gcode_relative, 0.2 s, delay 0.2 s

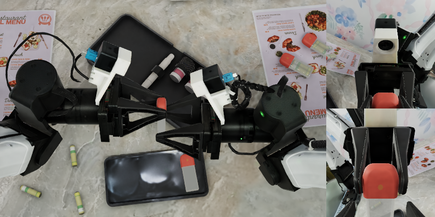R 234 -10 177, 1 100 -1, 90 -2 -44, 56. L 251 1 212, -1 -100 -1, -90 1 44, 28. Camera 3 -4 850, 36 0 -93, 0 -100 0

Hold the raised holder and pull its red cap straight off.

T1 G91 G1 X0.0 Y0.0 Z0.0 A0.0 B0.0 C0.0 S16.0
T2 G91 G1 X0.0 Y0.0 Z0.0 A0.0 B0.0 C0.0 S0.0
